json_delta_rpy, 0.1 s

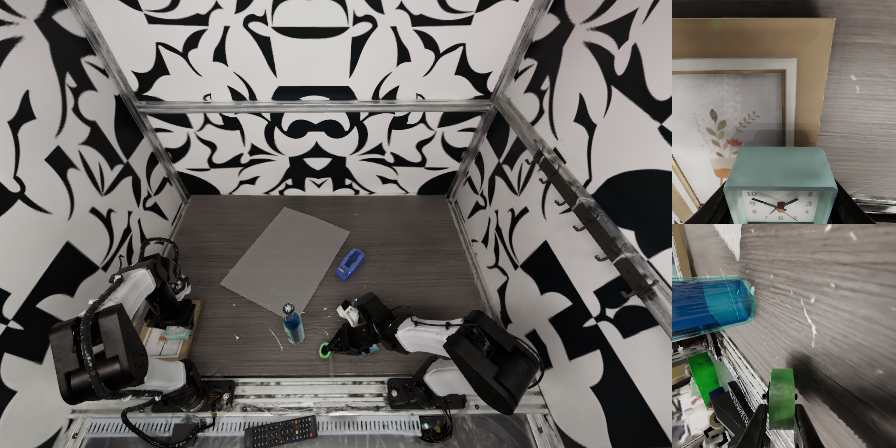R 113 -59 36, -11 78 -62, 4 -62 -78, 17. L 171 387 59, -14 4 -99, 3 -100 -4, 59. Camera -129 -56 887, 63 -2 -77, -1 -100 1

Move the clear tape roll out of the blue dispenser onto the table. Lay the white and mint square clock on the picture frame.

{"right": {"grip": 0.00}, "left": {"position": {"x": 0.2, "y": 0.7, "z": -2.2}, "rotation": {"roll": 0.0, "pitch": 0.0, "yaw": 0.1}, "grip": 0.19}}
